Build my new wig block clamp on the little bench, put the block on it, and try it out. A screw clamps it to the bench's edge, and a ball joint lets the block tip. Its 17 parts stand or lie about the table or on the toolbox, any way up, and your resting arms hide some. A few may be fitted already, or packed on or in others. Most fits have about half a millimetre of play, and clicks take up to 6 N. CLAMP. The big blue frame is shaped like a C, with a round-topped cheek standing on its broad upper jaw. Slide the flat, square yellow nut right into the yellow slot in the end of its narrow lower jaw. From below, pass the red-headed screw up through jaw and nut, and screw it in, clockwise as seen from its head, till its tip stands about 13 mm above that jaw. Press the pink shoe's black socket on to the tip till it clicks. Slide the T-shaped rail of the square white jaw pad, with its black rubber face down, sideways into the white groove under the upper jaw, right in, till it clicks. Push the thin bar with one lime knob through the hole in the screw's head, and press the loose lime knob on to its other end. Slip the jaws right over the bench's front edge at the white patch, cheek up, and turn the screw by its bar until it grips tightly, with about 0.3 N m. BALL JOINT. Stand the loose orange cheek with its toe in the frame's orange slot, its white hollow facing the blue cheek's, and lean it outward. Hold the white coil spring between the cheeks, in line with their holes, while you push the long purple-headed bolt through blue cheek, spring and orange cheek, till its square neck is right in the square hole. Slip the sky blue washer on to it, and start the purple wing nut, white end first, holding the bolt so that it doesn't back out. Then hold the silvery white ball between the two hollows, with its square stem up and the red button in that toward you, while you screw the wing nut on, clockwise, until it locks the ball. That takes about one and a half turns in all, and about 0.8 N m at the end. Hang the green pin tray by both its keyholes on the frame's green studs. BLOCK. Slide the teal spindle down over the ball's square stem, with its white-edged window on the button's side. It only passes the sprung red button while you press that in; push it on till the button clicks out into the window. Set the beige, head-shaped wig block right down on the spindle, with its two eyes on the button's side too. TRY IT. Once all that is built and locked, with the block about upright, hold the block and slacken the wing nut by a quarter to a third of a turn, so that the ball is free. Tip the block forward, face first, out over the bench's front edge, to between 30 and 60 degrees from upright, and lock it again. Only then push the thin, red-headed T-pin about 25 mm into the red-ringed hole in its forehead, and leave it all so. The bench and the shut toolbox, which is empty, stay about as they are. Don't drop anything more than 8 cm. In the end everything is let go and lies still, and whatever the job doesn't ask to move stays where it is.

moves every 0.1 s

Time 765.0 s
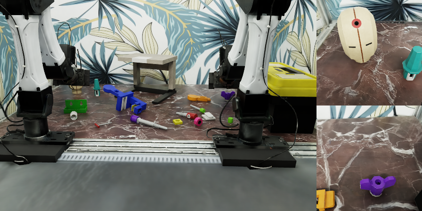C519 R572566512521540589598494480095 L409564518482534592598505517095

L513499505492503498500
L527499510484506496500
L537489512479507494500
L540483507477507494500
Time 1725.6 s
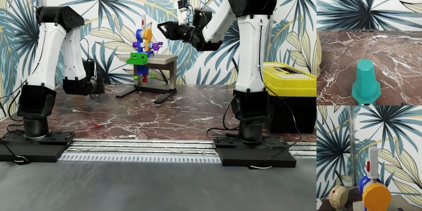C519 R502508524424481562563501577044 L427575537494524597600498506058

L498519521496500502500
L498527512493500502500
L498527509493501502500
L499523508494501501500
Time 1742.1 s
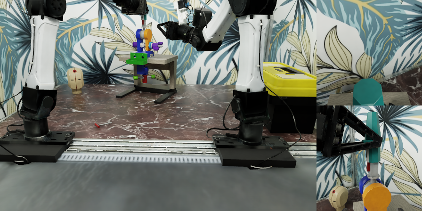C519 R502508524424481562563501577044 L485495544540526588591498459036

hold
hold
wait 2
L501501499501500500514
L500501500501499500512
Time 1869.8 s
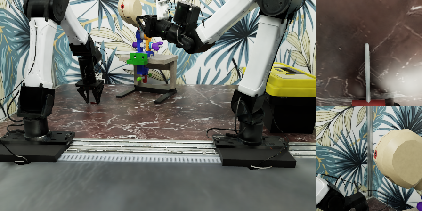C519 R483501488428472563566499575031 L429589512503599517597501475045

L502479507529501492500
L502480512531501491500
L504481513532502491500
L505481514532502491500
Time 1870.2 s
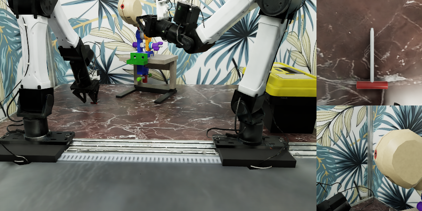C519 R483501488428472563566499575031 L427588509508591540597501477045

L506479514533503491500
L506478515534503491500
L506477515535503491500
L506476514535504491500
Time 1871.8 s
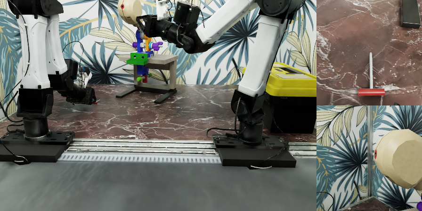C519 R483501488428472563566499575031 L428584510521552583597499476045

L502494500503502500500
L501495501
L500497501
L500498500
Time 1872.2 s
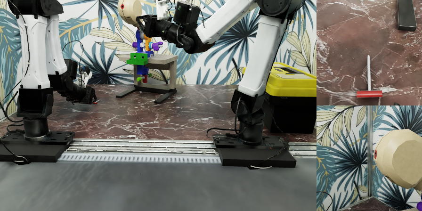C519 R483501488428472563566499575031 L428583510522550584597500475045

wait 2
L502500504
L504500509501500500500
L505502513
L504504516
L504506516
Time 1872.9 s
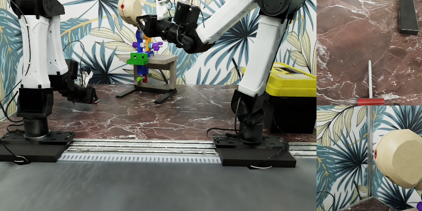C519 R483501488428472563566499575031 L428584512522549584597500475045

L505506514
L504504512
L503505510
L502506509
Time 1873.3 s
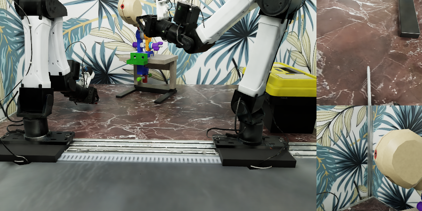C519 R483501488428472563566499575031 L430585514523549584596500474045

L502507508
L502507507
L502507507
L502508506
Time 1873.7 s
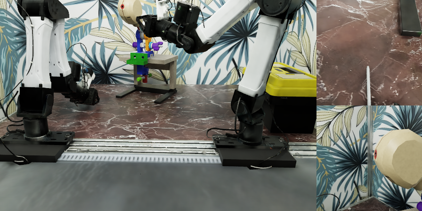C519 R483501488428472563566499575031 L430586515523549584596500474045

L502506506
L501504505
L501502506
L501502505
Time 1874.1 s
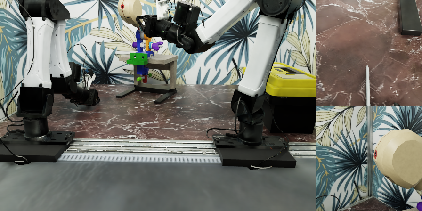C519 R483501488428472563566499575031 L430587515523549584596500473045

L501503505
L501503504
L500503503
L499502502
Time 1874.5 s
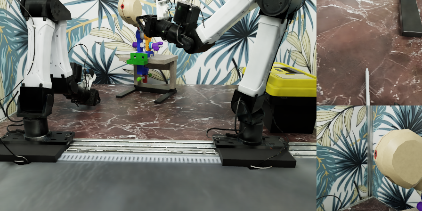C519 R483501488428472563566499575031 L430587516523549584596501474045

L499502501
hold
hold
hold
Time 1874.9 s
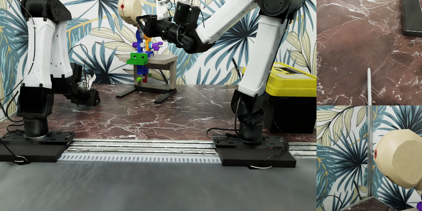C519 R483501488428472563566499575031 L430588517522549584597500475045

hold
L501500500500500500460
L501500500500500500460
L500500500500500500472
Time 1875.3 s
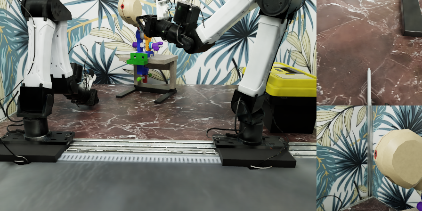C519 R483501488428472563566499575031 L430588517522549584597500475029

L500500500500500500472
L499500500500500500472
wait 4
L500500500500500500514
L500500500500500500509
L500500500500500500508
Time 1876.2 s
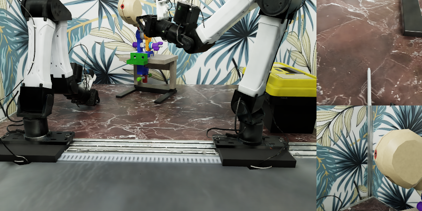C519 R483501488428472563566499575031 L430588517522549584597500475039

hold
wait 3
L500502500
L500503500
L500503500
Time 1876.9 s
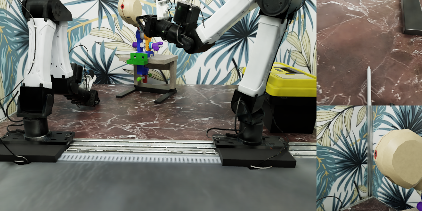C519 R483501488428472563566499575031 L430588517522549584597500475037

hold
L500500500500500500463
L501500499500500500463
L500500499500500500472
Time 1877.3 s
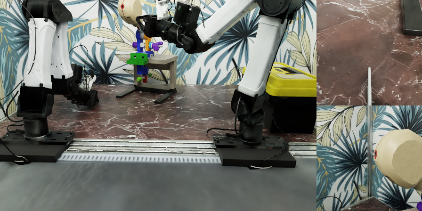C519 R483501488428472563566499575031 L430588517522549584597500475029

L500500499500500500472
L500500500500500500472
L500500499
L500500499
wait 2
L500499498498500500490
L499497496497500500490
L500481498498500500490
L500466500500500500490
L501470501
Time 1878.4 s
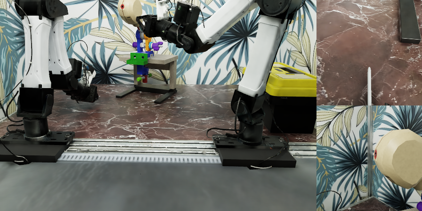C519 R483501488428472563566499575031 L430581517522548585597501474029

L500485500
L500503498496500500490
L499506497496500500490
L500503499
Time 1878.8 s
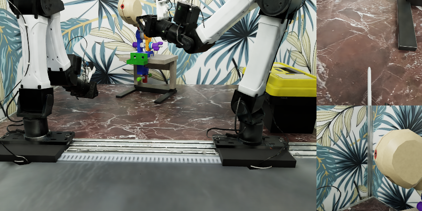C519 R483501488428472563566499575031 L430580517522548585597500474029

hold
hold
hold
L499498501
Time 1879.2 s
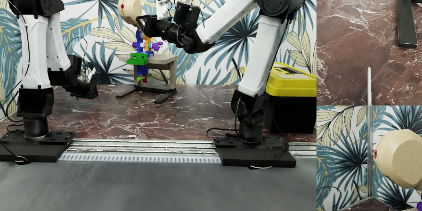C519 R483501488428472563566499575031 L430580516522550584597500475029

L500497502
L500497502
L501497502
L500498501
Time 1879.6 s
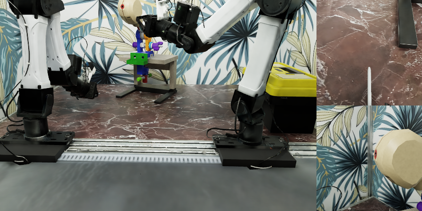C519 R483501488428472563566499575031 L430580516522550584597500475029

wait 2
L506486508498502500490
L513473515495505500490
L517454521496506500490
L519448518496508500490
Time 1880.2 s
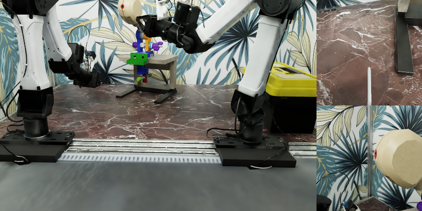C519 R483501488428472563566499575031 L433566525524546585596500473029

L519454506493508500490
L517461497491508501490
L516460489491508501490
L515455486492509501490
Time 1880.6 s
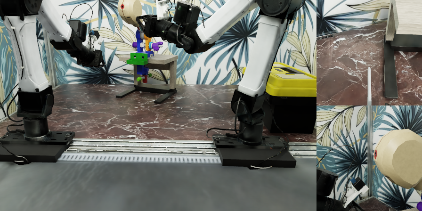C519 R483501488428472563566499575031 L438547528529547584595499467029

L514451481493509501490
L513450477493509501490
L512452470493508502490
L510454465493508502490
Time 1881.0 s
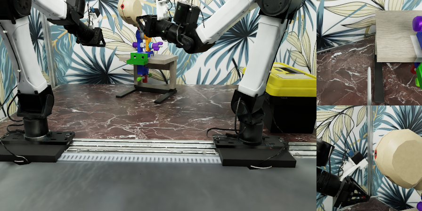C519 R483501488428472563566499575031 L441528525533546582593499463029

L508457460494508502490
L506458457494508502490
L504461453494508502490
L503462450495508502490
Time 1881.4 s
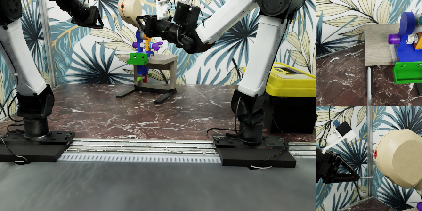C519 R483501488428472563566499575031 L442507513538546580591499458029

L502466449495507502490
L502468448496506502490
L509472458498504502490
L515477467500502502490
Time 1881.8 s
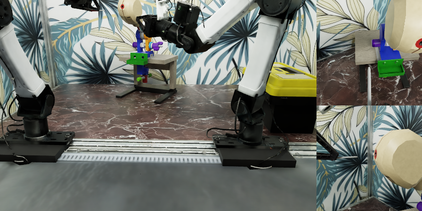C519 R483501488428472563566499575031 L443494500542544579589500454029

L521489480499501502490
L519499491497499501490
L514503497497498501490
L508504502498497501490
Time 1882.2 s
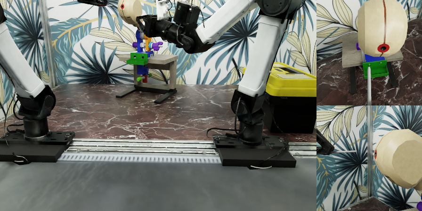C519 R483501488428472563566499575031 L452490494546544577586501449029

L507503502498497501490
L507502502
L508502501
L508502501499499500490
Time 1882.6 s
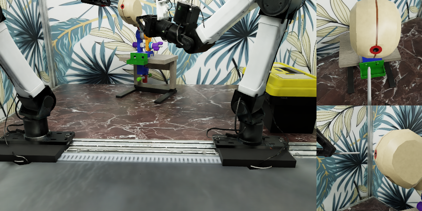C519 R483501488428472563566499575031 L455490493545545577586500449029

L507502502
L508502502
L508502502
L506501503
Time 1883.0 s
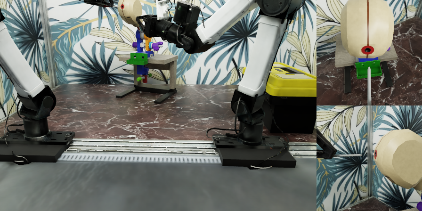C519 R483501488428472563566499575031 L457490492545545577586500449029

L502500504
L501499504
L501499504
L501499504
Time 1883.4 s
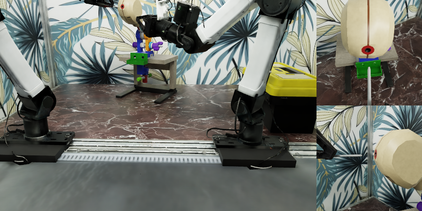C519 R483501488428472563566499575031 L457491492545546577586500450029

L502499504
L502499503
L501499502
L500498501
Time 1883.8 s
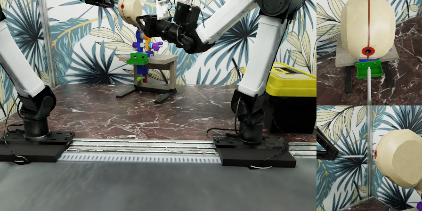C519 R483501488428472563566499575031 L458491493544546577587500450029

L500498500
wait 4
L501499503
L502499505
L502499506
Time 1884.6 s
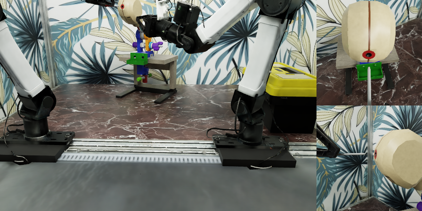C519 R483501488428472563566499575031 L458490494544545578587500450029

L503501507
L504502507
L505502508
L505501508
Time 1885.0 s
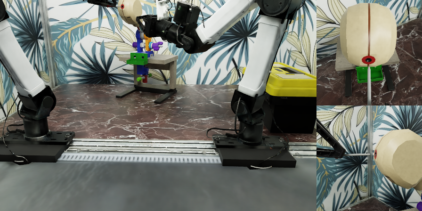C519 R483501488428472563566499575031 L459490496544545577587500450029

L503501506
L502500504
hold
hold
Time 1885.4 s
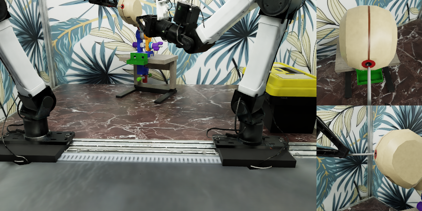C519 R483501488428472563566499575031 L460490497544545578587500450029

hold
hold
L500502501
hold
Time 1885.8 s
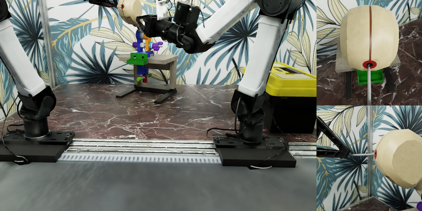C519 R483501488428472563566499575031 L460490497544545578587500451029

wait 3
L502500500
L504500500
L505500502500501499490
L505500503
L504499505
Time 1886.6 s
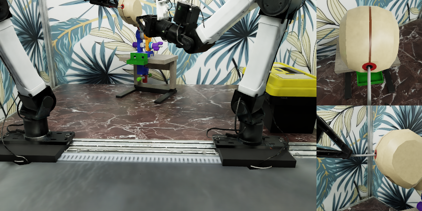C519 R483501488428472563566499575031 L460490498544545577587500450029

L505499504
L505500505
L505500505
L504501503
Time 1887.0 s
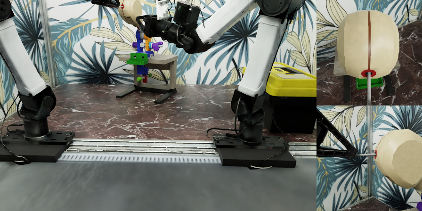C519 R483501488428472563566499575031 L461490500545545577587500450029

L503501501
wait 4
L502499502
L502497504501500499490
L503496504502500499490
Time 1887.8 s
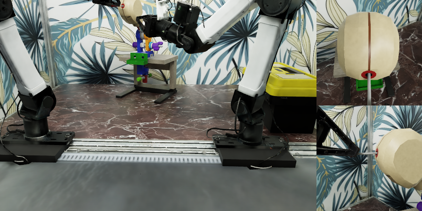C519 R483501488428472563566499575031 L462490500545544578587500450029

L503497504
L504497505
L503496507502499499490
L504496507503499499490
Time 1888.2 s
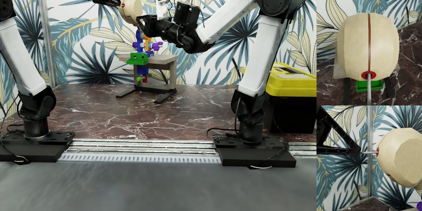C519 R483501488428472563566499575031 L462489501545544578587500450029

L504496509503499498490
L505496510503499498490
L506495511503500498490
L507495512503500498490
L507496513503500498490
L508496513503500498490
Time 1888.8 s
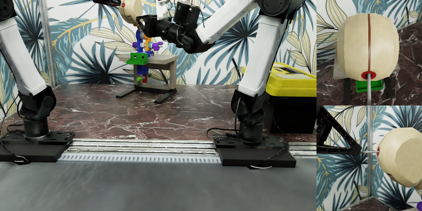C519 R483501488428472563566499575031 L462489501545544578587500450029

L508496512504500498490
L508496512504500498490
L507496512504500498490
L507497512503499498490
L507496512503499498490
L507497512504499498490
L507496512504499498490
L507497512504500498490
L507497512503500498490
L507497513503499498490
L507497512504499498490
L507497512504499498490
L506497513504499498490
L506497512503499498490
L506498512502499499505
L506500511500498500500
L506500511499498501500
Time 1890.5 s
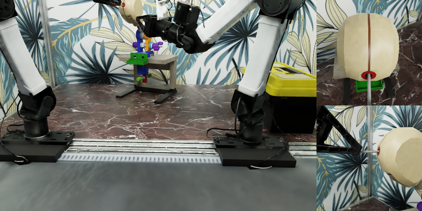C519 R483501488428472563566499575031 L463489501545545577586500450029

L505500511
L506499511499497501500
L507498511
L507498511
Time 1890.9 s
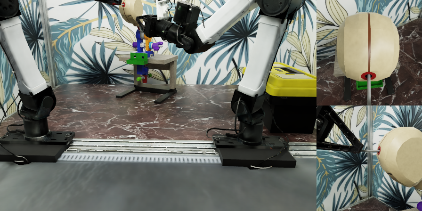C519 R483501488428472563566499575031 L463488501543548576587500451029

L506498511502498499500
L506499511502498498500
L506499511502498498500
L506498511502499498500
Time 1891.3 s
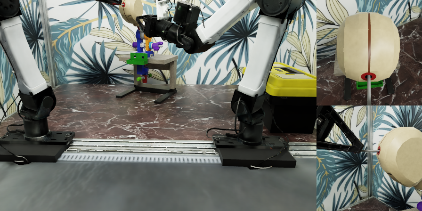C519 R483501488428472563566499575031 L463488501543548576587500451029

L506498511503499498500
L506499510503499498500
L505499510503499498500
L505499510503499498500
L506499510503499498500
L505499510503499498500
L505499510503499498500
L505499510503499498500
L505499510503499498500
L506499510503499498500
L506499511502499499500
L507500513
L508499514
L508498515
L507496513
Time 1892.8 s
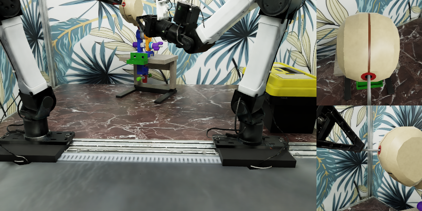C519 R483501488428472563566499575031 L463488502543549576587500451029

L507496513502498498500
L506497512502499498500
L506498512502499498500
L506498511503499498500
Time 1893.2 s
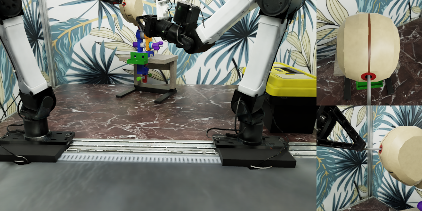C519 R483501488428472563566499575031 L463488502543549576587500451029

L506500512502499499500
L506500512
L507500512
L506499511503499498500
L506499511503499498500
L506500512503499499500
L507501513
L507501513
L507501513
L507501512502499499500
L506502512501499500506
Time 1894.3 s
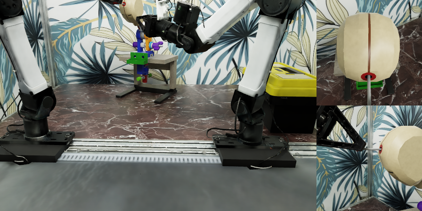C519 R483501488428472563566499575031 L463488502543549576587500451029

L505504510499499501500
L505502510
L505501509499499501500
L505502510499499501500
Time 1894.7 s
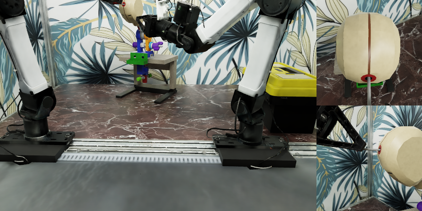C519 R483501488428472563566499575031 L464488502542552575587500451029

L505502510498499501500
L504503509498499501500
L504502508498499501500
L503502507498499501500
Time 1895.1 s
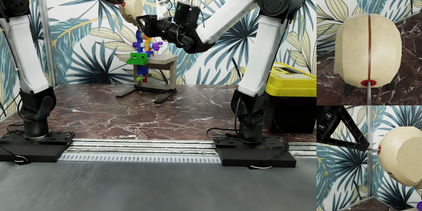C519 R483501488428472563566499575031 L464488503541554574587500451029

L502502505497499501500
L501500504498499501500
L500499502
L500499502
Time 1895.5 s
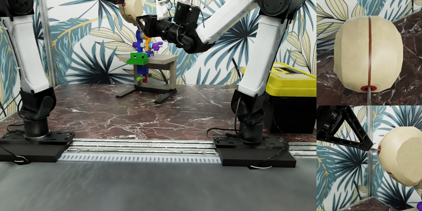C519 R483501488428472563566499575031 L465488505540556573588500452029

L500499502
L500499502
L500499502
L500499502
